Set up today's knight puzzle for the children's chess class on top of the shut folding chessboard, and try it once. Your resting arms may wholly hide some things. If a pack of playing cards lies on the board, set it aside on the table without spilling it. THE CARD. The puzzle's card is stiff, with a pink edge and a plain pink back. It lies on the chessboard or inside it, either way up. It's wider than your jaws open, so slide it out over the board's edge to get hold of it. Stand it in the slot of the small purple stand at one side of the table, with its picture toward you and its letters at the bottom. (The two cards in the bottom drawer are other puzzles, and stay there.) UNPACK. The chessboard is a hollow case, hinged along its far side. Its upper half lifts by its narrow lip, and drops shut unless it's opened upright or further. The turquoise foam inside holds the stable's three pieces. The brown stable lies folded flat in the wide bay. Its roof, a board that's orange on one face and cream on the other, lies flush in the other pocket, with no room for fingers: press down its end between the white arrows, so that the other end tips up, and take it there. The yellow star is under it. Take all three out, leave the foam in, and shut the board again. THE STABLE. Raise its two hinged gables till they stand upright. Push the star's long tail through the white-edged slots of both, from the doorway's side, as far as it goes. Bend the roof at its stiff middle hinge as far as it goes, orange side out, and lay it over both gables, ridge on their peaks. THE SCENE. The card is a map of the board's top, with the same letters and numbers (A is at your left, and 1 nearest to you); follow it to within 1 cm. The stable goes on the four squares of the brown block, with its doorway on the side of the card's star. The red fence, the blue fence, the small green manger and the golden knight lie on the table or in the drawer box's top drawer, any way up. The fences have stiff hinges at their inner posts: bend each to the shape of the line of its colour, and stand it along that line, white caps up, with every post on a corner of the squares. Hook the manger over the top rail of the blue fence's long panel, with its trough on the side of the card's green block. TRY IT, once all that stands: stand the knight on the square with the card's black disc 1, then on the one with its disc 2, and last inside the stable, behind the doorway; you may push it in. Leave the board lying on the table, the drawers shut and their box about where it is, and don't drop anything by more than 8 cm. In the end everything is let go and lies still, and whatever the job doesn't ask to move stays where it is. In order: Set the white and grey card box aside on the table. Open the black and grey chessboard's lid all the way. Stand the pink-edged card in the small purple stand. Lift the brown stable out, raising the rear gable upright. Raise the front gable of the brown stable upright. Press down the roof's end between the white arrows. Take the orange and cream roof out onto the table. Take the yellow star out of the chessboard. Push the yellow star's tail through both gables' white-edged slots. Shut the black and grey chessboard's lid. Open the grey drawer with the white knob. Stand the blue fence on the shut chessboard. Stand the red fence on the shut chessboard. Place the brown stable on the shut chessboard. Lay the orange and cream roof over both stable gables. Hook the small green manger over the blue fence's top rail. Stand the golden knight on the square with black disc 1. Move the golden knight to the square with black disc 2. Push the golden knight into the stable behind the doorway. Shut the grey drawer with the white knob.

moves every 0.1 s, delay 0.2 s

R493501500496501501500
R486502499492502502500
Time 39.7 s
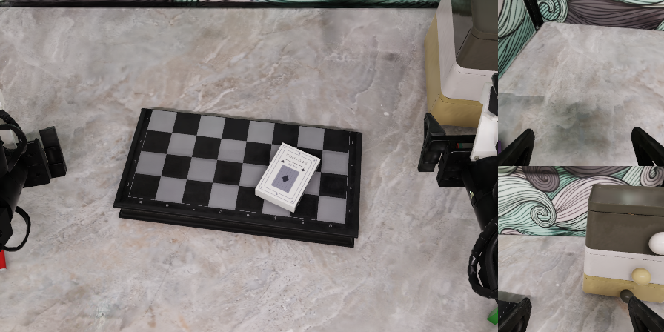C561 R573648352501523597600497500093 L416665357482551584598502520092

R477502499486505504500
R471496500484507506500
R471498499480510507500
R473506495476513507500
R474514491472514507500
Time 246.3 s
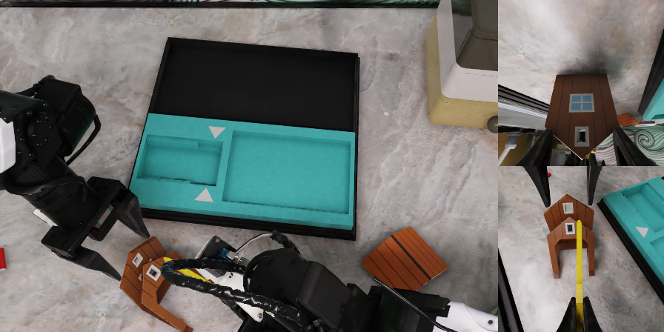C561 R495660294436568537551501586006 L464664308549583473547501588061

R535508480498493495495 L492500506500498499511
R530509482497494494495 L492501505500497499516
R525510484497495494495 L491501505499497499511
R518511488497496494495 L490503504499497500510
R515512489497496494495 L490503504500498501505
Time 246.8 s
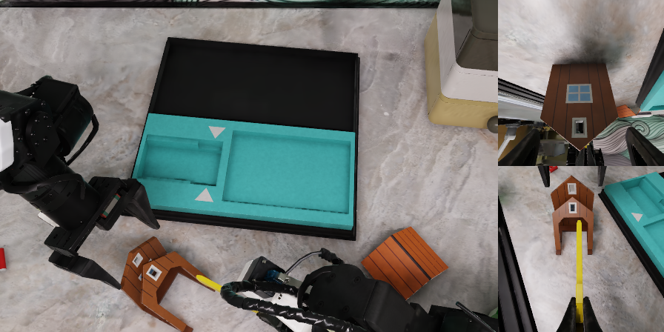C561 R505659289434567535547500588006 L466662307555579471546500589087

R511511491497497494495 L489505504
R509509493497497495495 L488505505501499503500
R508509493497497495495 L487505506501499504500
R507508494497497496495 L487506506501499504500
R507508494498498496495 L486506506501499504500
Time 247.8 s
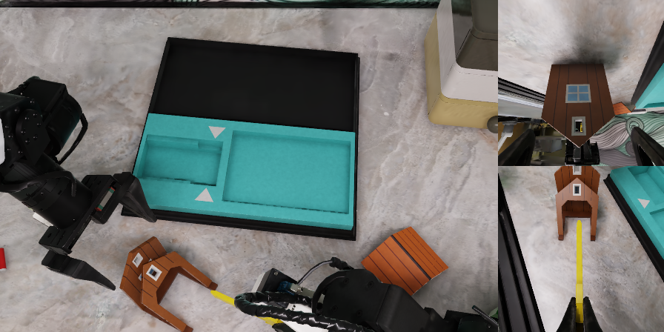C561 R509662286436571530544501590006 L464662309556578473544500590091

hold
hold
L501499502
L501499502
L501499502
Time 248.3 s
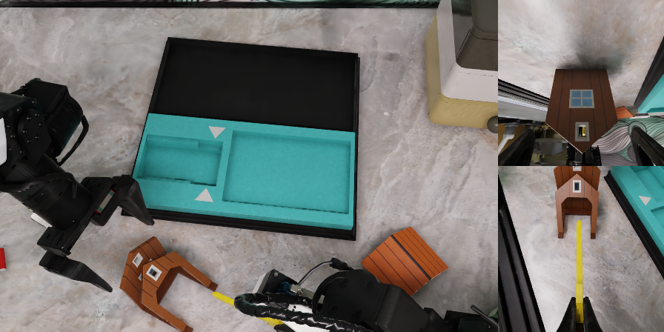C561 R509662286437571530544501590006 L463663308554579472545501590091

L501498502
L501498502
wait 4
L503501498499500498500
L505501496498501496500
L507502494497502494500
L508503493497503493500
L509504492498503494500
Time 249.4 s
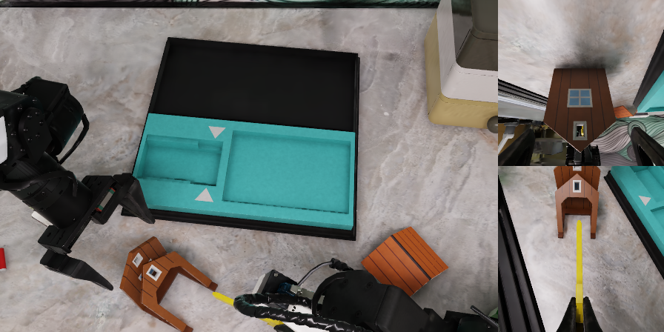C561 R509662286437571530544500590006 L464663309555578471545501589091

L510506491498502495500
L511508490499502496500
L512511491499501497500
L513511492
L513512493
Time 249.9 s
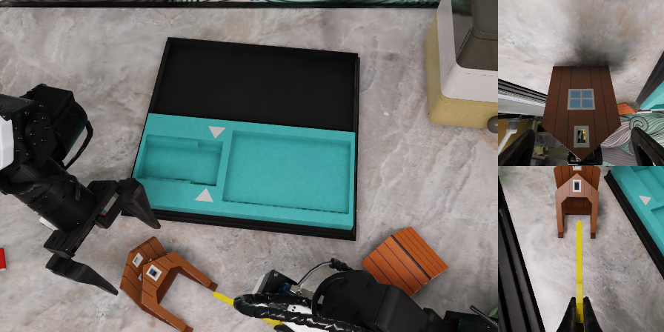C561 R509662286437571530544500590006 L466665307558575468547501588091

L512512494
L512512494
L512512494
L512511494
L512512494
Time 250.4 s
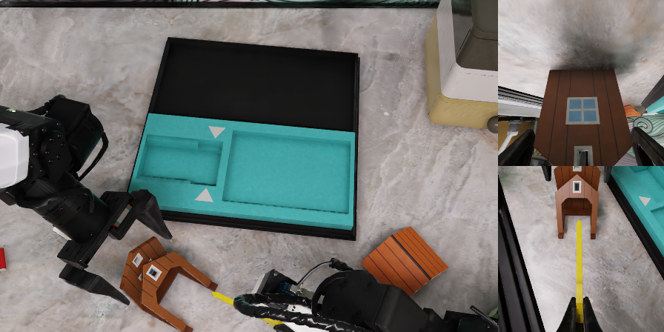C561 R509662286437571531544500590006 L469669305558575468548501588091

L512512494
L510510494
L508507495
L506505496
L505503496
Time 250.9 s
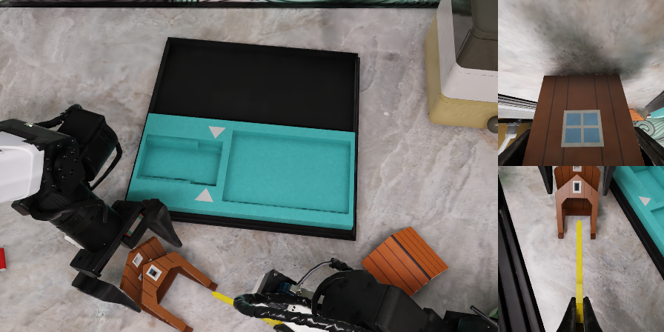C561 R509662286437571531544500590006 L471672304558575468547501588091

L505503495
L504503495
L504503494
L503502495
L502501497499500499460
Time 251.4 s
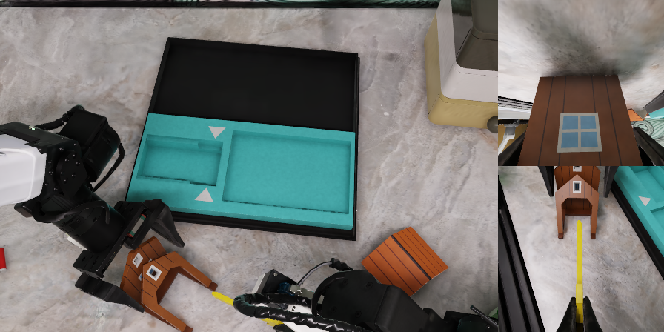C561 R509662286437571531544500590006 L472672303558575469547500588091

L502500500500500499460
L501500500500500499460
L501500500500500499460
L500500500500500499460
hold
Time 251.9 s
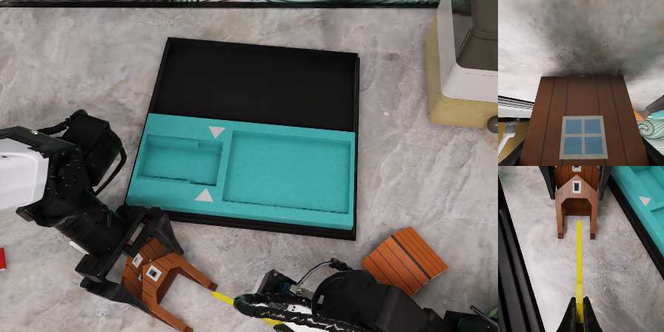C561 R509662286437571531544500590006 L473673303559574468547501588079

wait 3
L501499500502500504490
L501498500505500509490
L501496501507500513490
L499495502509500517490
L496495505510499519490
L495495507511498520490
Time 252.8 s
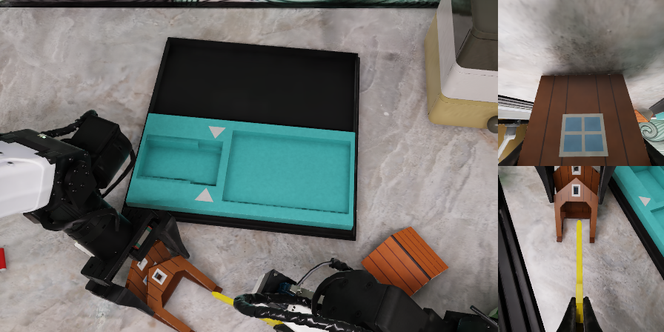C561 R509662286437571531544500590006 L475672301555578469548501587079

L494495507511497520490
L493495508511497521490
L492495508512496521490
L491496509512496522490
L490496509513496522490
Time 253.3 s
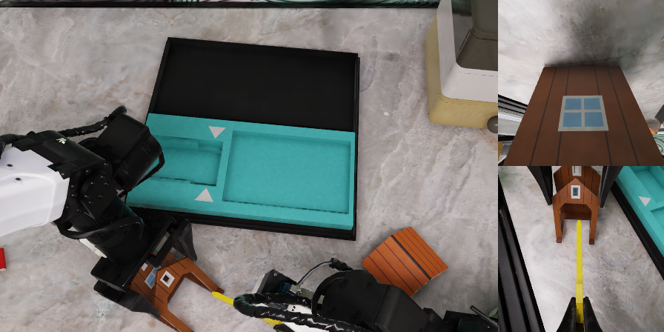C561 R509662286437571531544500590006 L477671300541588475550501587079

L489497509513495522490
L488497510513495523490
L488498510513495523490
L487498511513495524490
L487499511513495523490
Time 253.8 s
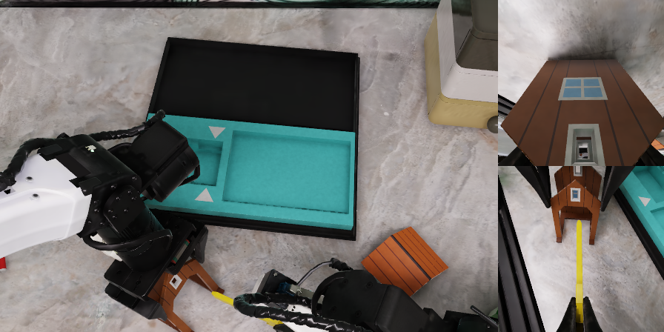C561 R509662286437571531544500590006 L479669299525596484551501586079

L486499511513495524490
L485500512514495524490
L484501512514495524490
L482501513514495524490
L481502513512495520490
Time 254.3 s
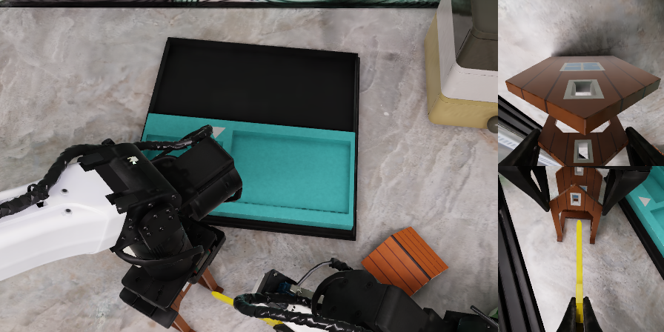C561 R509662286437571531544500590006 L481668298508599493551502586079

L480502513510495516490
L479503513508495513490
L479503512507496512490
L481503510506497511490
L481503510506498511490
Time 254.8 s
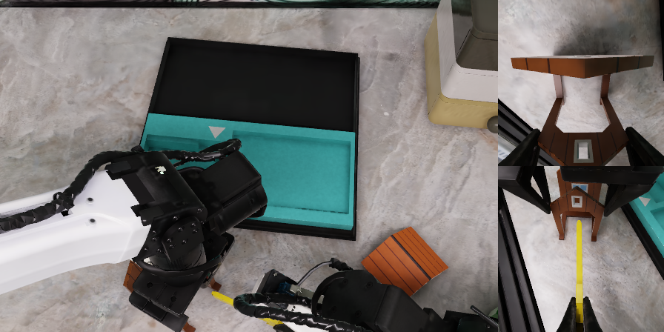C561 R509662286437571531544500590006 L482668299501600499549501587079

L481503510506498511490
L482503509505499510490
L483503509505499509515
L484503508505500509515
L484503508504500509514
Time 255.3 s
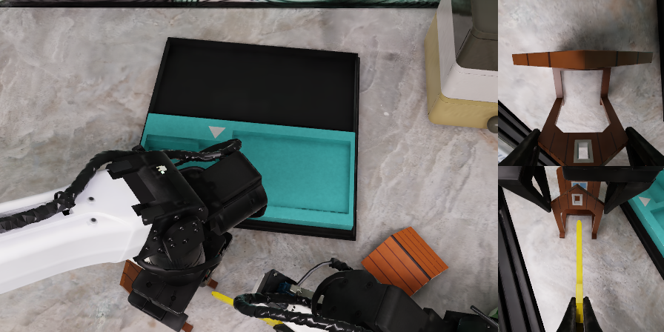C561 R509662286437571531544500590006 L481668299499600500547501588079

L493498506503500504500
L501494504
L504494502502500497500
L506495501501500496500
L506495501501500496500
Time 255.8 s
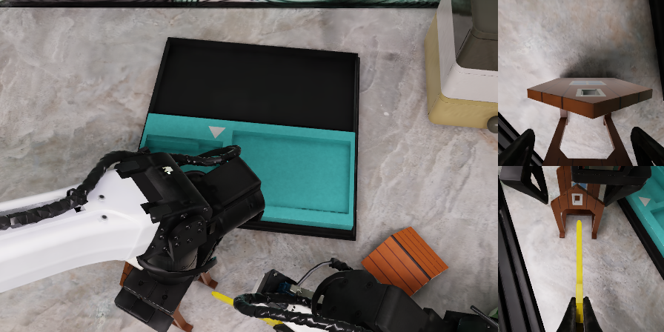C561 R509662286437571531544500590006 L475670301488599503547503588091

L506495501501500496500
L506495501501500496500
L506496501500500497500
L505498500
L505499500
L503500500
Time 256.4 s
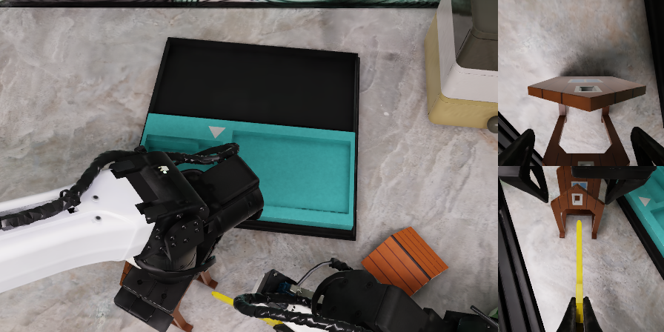C561 R509662286437571531544500590006 L476669302490599504547501588091

L502500500
hold
hold
hold
hold
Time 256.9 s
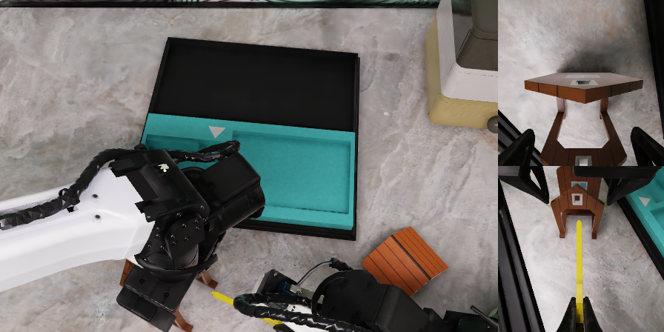C561 R509662286437571531544500590006 L477669302491600504547501588091

L500502500498500496500
L501502500496500492500
L502502499494500487500
L502503496492501484500
L504503494491502482500
L506503493491503481500
L508503493490504480500
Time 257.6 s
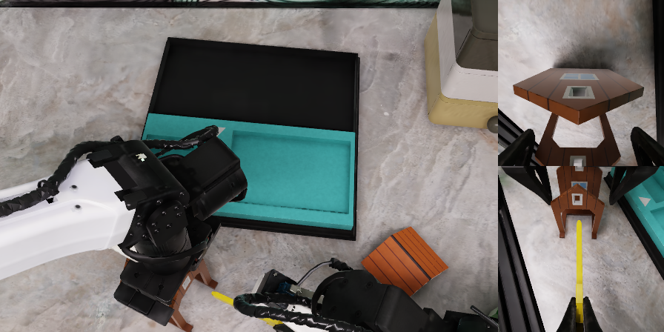C561 R509662286437571531544500590006 L477669302505600497544501590091

L508502492490504480500
L509501493491504479500
L509501492491504478500
L509500492491504478500
L509499492491504478500
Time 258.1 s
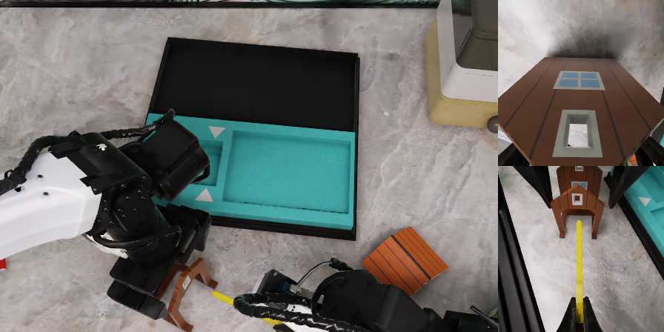C561 R509662286437571531544500590006 L479670302527595485544502590091

L509499492493504481500
L508499492494504484500
L507500493496503488500
L505500494497503491500
L502502494497502494500
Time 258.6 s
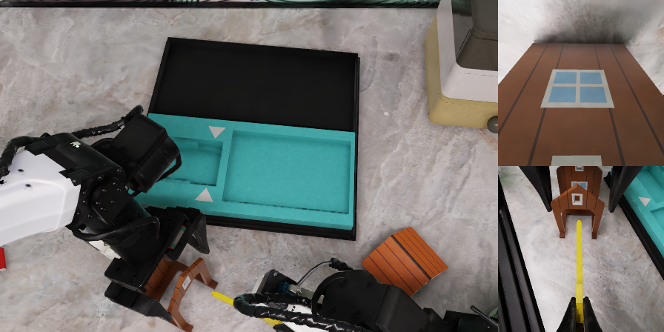C561 R509662286437571531544500590006 L481670301545586476545501589091

L501503494498502496500
L500504494498501497500
L499504494
L499503496
hold
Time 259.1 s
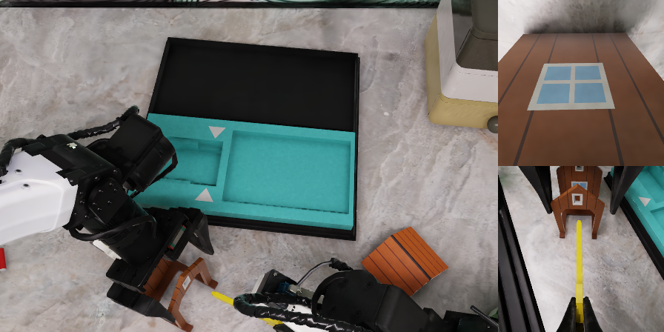C561 R509662286437571531544500590006 L482670300548584474546501589091

L500500500500500500460
L500500499500500500460
L499501499500500501460
L499501500500500501460
L499501500500500501460
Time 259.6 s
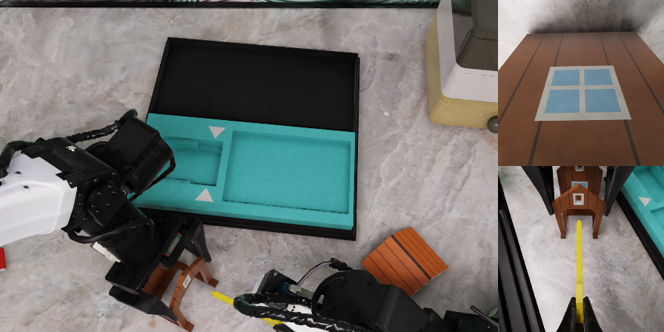C561 R509662286437571531544500590006 L482670299549583473547500588079

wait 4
L499497500
L499493500
L497493503501500502490
L495492507502500504490
L493492511503500506490
L492492515504500507490
L493495515504500506490
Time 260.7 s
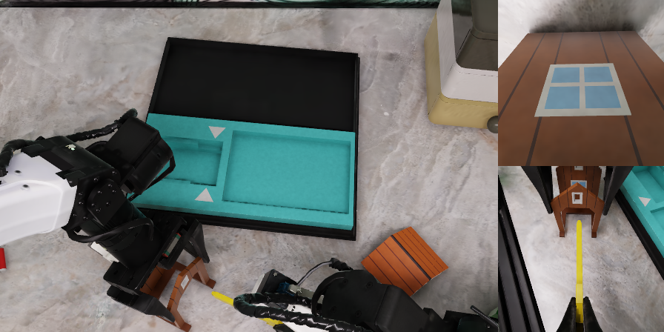C561 R509662286437571531544500590006 L481670300547584474547501588079

L493499513503500505490
L496503508501500503490
L498503507
L500502506
L501502506
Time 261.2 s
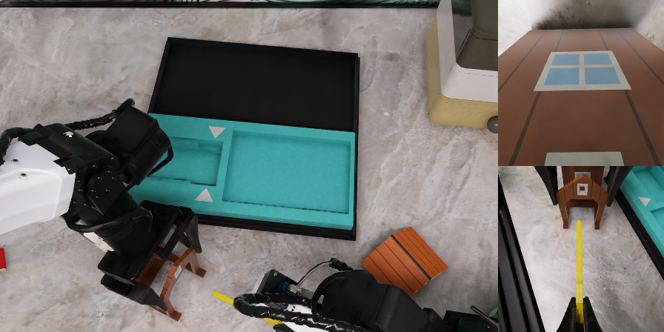C561 R509662286437571531544500590006 L478670302542588476547502588079

L501502506
L501502506
L501502505
L501502505
L501502505
L501502504
L500502503
L500501502
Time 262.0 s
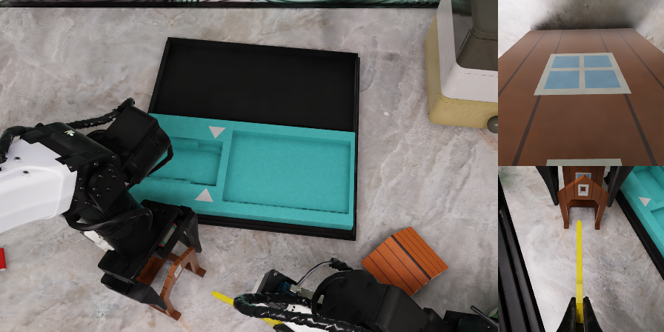C561 R509662286437571531544500590006 L479670303543587476547501588079

hold
hold
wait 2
R495501504500500501495
R491502507500501502495
R486502511501502502495
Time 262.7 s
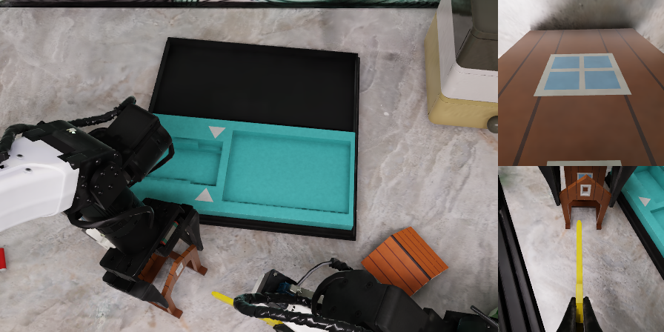C561 R509662286437571531544500590006 L479670303543587476547501588079

R483499513502503504495
R482495514502502505495
R484494513502503505495
R486494511502502504495
R488495510501502504495
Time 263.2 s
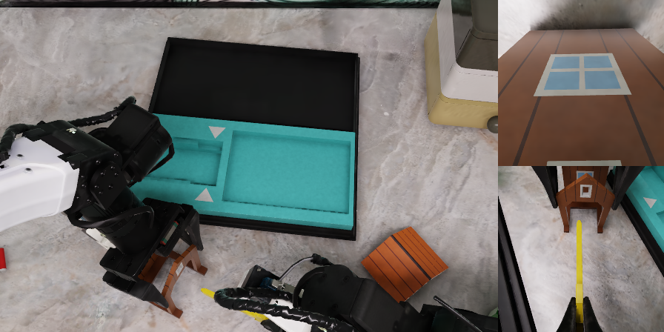C561 R504665289437571531544500590006 L479670303543587476547501588079

R489496509501502503495
R490497509501502502495
R491497508
R493497507
R496497506
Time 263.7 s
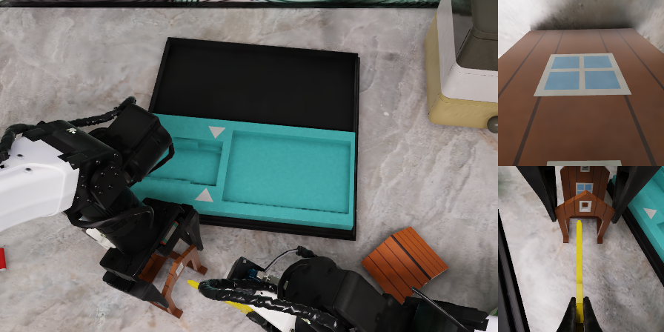C561 R500664291436570531544500590006 L479670303543587476547501588079

R498498505
R499498504
R499499504
R499499504
R499499503
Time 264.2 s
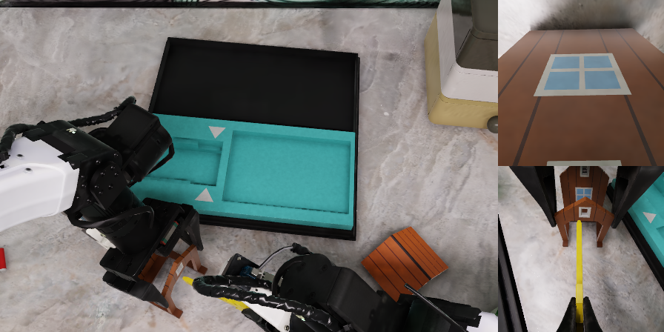C561 R500664292436570532544500590006 L479670303543587476547501588079

R500499503
R500499502
hold
hold
hold
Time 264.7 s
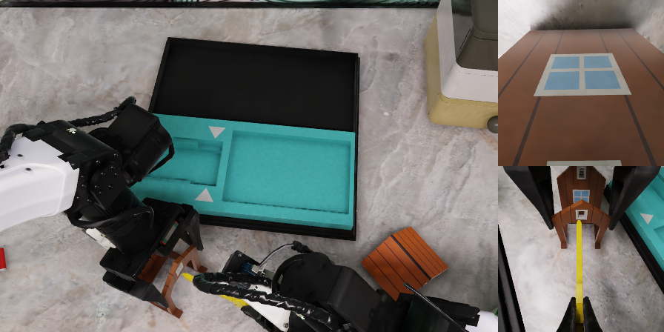C561 R499664293436569533546500589006 L479670304543587476547501588079

R500499501
R501499501
R501499502
R501499501
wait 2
R502502498
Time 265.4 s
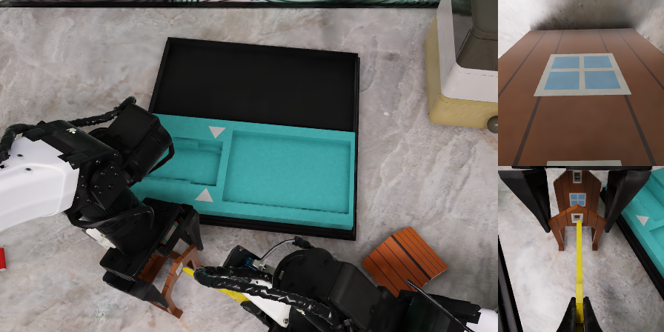C561 R499662294435568534547500588006 L479670304543587476547501588079

R502503498
R501502498
R500502498
R499502499
R498502499
R497502500
R497502500
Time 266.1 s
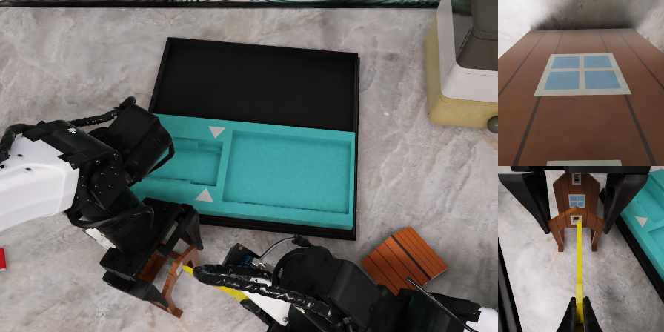C561 R499662294436569534547500588006 L479670304543587476547501588079

R496501500
R496500500
R496500501
R495499501
R495499501
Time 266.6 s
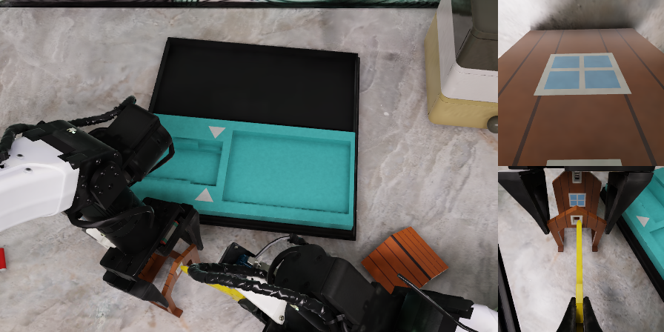C561 R498663294436569534547500588006 L479670304543587476547501588079

R494499501
R494500501 L500501498
R494500501 L500501498
R494500501 L501501497
R495500501 L501501497
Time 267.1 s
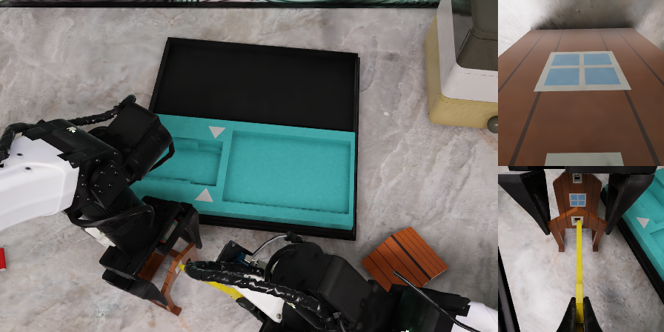C561 R498663295437570534547500588006 L479670304542588477547501588079

R495500501 L501501496
R495500500 L501501497
R495500500 L501501496
R495500500 L501501496
R495500501 L501501496
R495500501 L501501496
R495500500 L501501496
R495500500 L501501496
R495500500 L501501496
R495500501 L501501496
R496500500 L501501496
R496500500 L501501496
R496500500 L501501496
R497500500 L501501496
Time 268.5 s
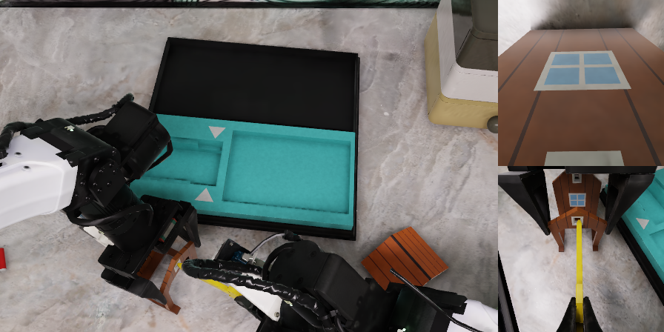C561 R497663295437570534547500588006 L478670305542588477546501589079

R497500500 L501501496
R497500500 L502501496
R497500500 L502501496
R497500500 L502501496
R497500499 L502501496
R497500499 L502501496
R498500499 L502501496
R499500499 L502501496
R500501498 L502501496
R501501498 L502501496
R502501497 L502501496
R504501497 L502501496
R505503496 L502501496
R505503497500498499495 L502501496
R505503496501498499495 L502501496
R505503496502498499495 L502501496
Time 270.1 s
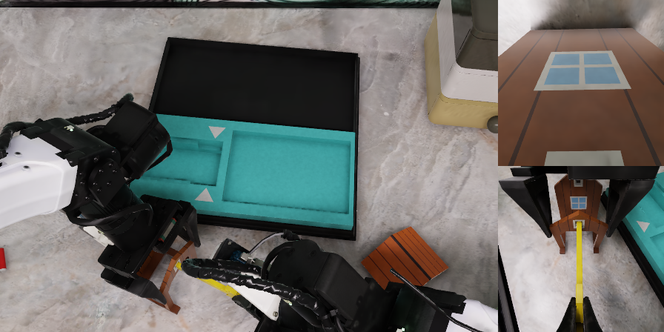C561 R497662295436569533546500589006 L478670305542588477546501589079

R506503497 L502501496
R506503498 L502501496
R505501499 L502501496
R504501498 L502501496
R504501499 L502501496
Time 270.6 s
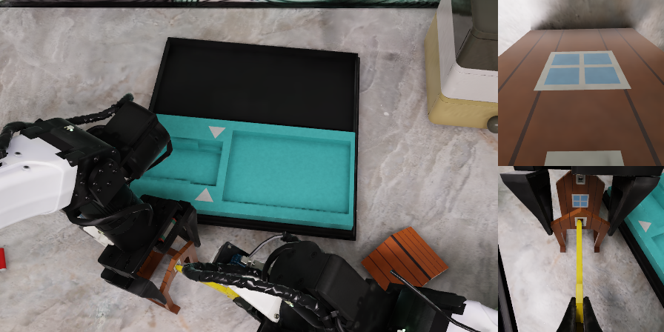C561 R497663295436569533545499589006 L478670305542588477546501589079

R503500500 L502501496
L502501496
L502501496
L502501496
L502501496
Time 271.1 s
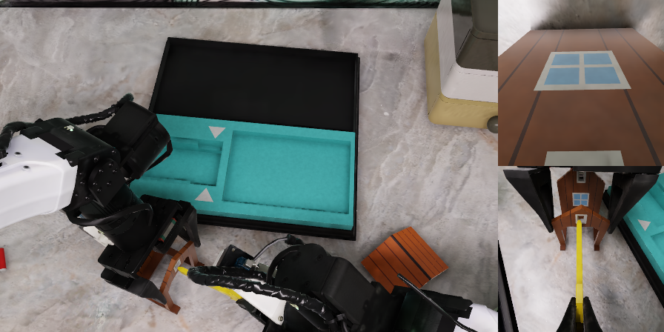C561 R498663294435569533544498590006 L478670305542588477546501589079

L502501496
L502501496
L502501496
R500501499499500500495 L502500496
R500501499498501500495 L502501496
R500501499497502501495 L502501496
R500501500497502501495 L502501496
R500501500497502501495 L502501496
L502501496
L502501496
L502501496
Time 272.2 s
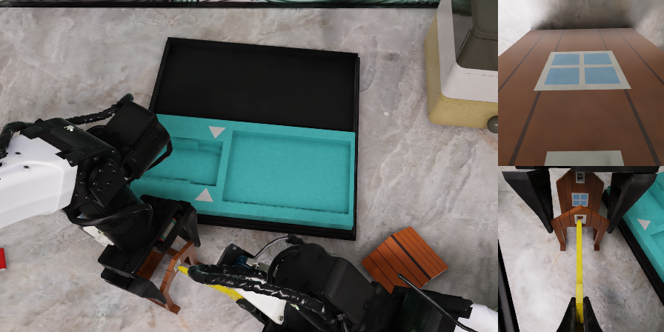C561 R498663294435569533545499589006 L478670305542588477546501589079

R499501500 L502501496
R498501501 L502501496
R497501501 L502501496
R496501502 L502501496
R495501502 L502501496
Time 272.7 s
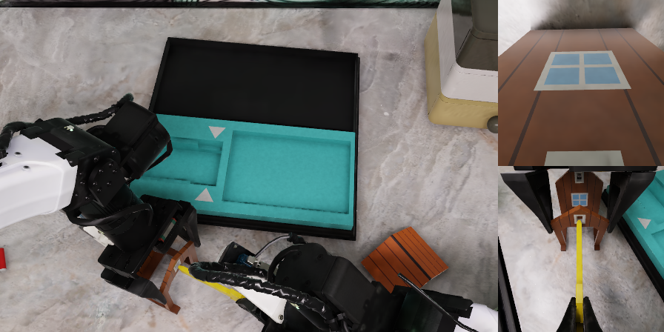C561 R498663294435569533546501589006 L478670305542588477546501589079

R494499503 L502501496
R493497503 L502501496
R492496504 L502501496
R491495504 L502501496
R490494505 L502501496
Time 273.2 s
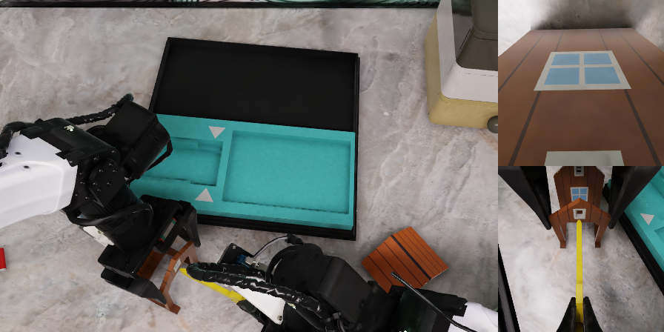C561 R498665294437570532546501589006 L478670305542588477546501589079

R489492506 L502501496
R488491506502500502495 L502501496
R489491505502500502495 L502501496
R490491505502500502495 L502501496
R491491505502500502495 L502501496
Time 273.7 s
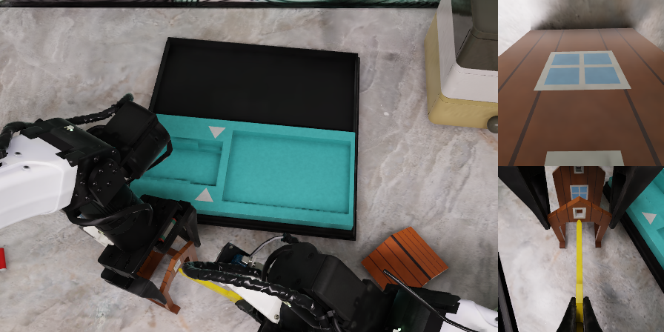C561 R497666295437571532546501589006 L478670305542588477546501589079

R491491505502500502495 L502501496
R491491505502500502495 L502501496
R491491505502500502495 L502501496
R491491505502500503495 L502501496
R491491505503500504495 L502501496
R491490505503500504495 L502501496
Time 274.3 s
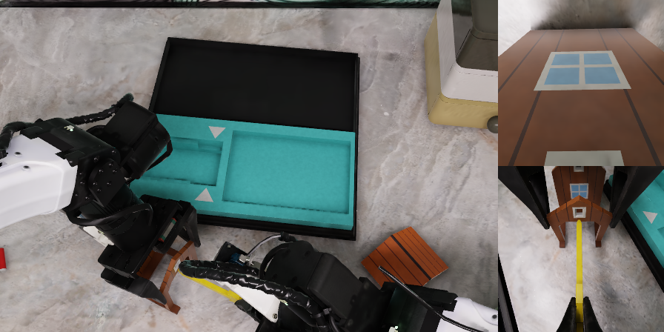C561 R497666295438572531546501589006 L478670305542588477546501589079

R492490505503500504495 L502501496
R492490505503500504495 L502501496
R492490504503500504495 L502501495
R492490504503500504495 L502501495
R495490503503500504495 L502501495
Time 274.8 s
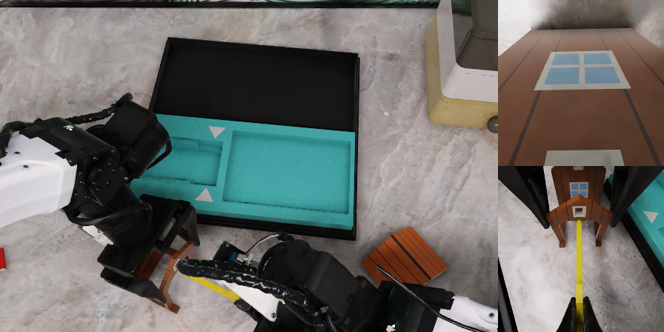C561 R497666295439573531546501589006 L478670305542588478546501589079

R498490502503500504495 L502501495
R500490500503500504495 L502501495
R503490499503500504495 L503501495
R506490498503500504495 L502501495
R508491497502500504495 L502501495
R510495495502500503495 L502501495
R513500493 L503501495
R512505493 L503501495
R510506496 L502501495
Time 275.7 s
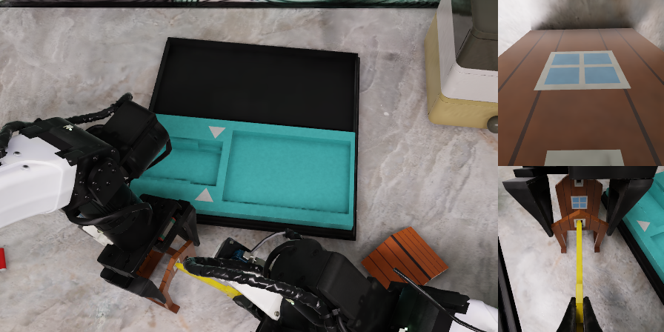C561 R497662295435568533546501589006 L478670305542588478546501589079

R509511496499500497495 L502501495
R507511497499500497495 L502501495
R506511497499500497495 L502501495
R505511498499500497495 L502501495
R504511498499500497495 L502501495
R503509499499500497495 L502501495
R503508499 L502501495
